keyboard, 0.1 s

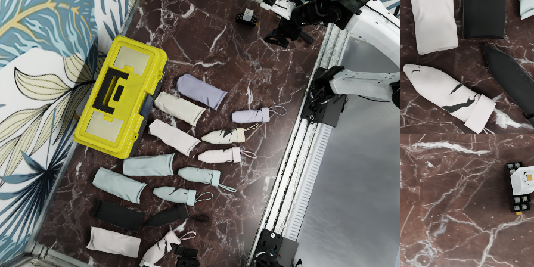R 225 748 420, -49 85 21, 41 1 91, 93. L -89 738 -274, -53 83 17, 34 2 94, 93. Camera 909, 0 99 11, 100 0 0

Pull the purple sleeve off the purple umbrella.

L> s3
